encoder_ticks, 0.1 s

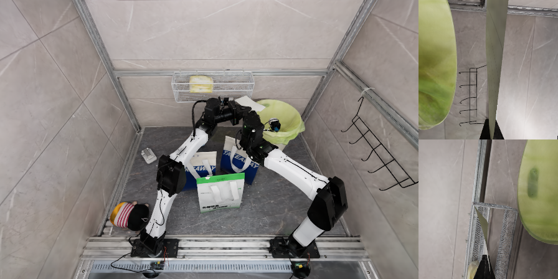R joints 36 96 84 11 53 83, 466 -130 384, 96 -29 -2, -6 -13 -99, 0. L joints -30 132 129 10 44 -99, 497 -115 381, 28 -96 8, 5 9 99, 0. Camera -122 62 887, 65 1 -76, 0 -100 -1
2463,3141,3002,2171,2648,2991,0,1710,3555,3515,2156,2548,927,0

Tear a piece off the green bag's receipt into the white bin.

2461,3140,3017,2151,2668,2985,0,1711,3553,3516,2160,2547,926,0
